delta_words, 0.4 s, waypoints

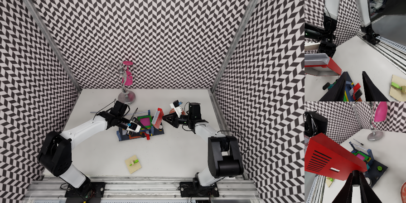R 73 717 456, -91 29 29, 40 45 80, 16. L -48 689 347, 90 35 -26, -39 35 -85, 35. Camera 880, -1 77 63, 100 1 0

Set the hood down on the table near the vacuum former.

R right 7 down 26 away 3 tipnear 23 cw 6 tipright 4 close 16 L left 8 down 38 near 50 tipnear 11 ccw 12 tipleft 20 open 1
